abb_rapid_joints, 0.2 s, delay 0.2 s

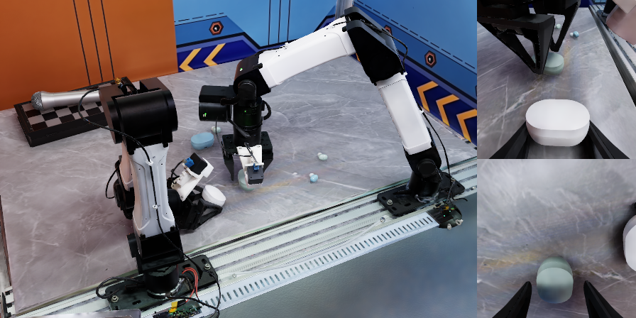R joints 60 120 91 -61 0 -104, 199 38 38, 1 0 -100, 27 96 0, 59. L joints -4 87 9 12 63 65, 167 143 16, 13 -90 -41, -99 -14 -3, 57. Camera -623 446 790, 71 -34 -61, -42 -91 0
T_ROB_R: MoveAbsJ [59.8,120.1,91.1,-61.4,0.3,-104.4], vmax, fine, tool0;
T_ROB_R: g_MoveTo 59.4;
T_ROB_L: MoveAbsJ [-3.7,86.9,8.8,11.9,63.1,64.8], vmax, fine, tool0;
T_ROB_L: g_MoveTo 57.3;

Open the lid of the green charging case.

T_ROB_R: MoveAbsJ [59.7,120.4,90.6,-61.1,0.3,-104.9], vmax, fine, tool0;
T_ROB_R: g_MoveTo 59.8;
T_ROB_L: MoveAbsJ [-3.7,87.0,8.6,11.9,63.1,64.7], vmax, fine, tool0;
T_ROB_L: g_MoveTo 46.4;
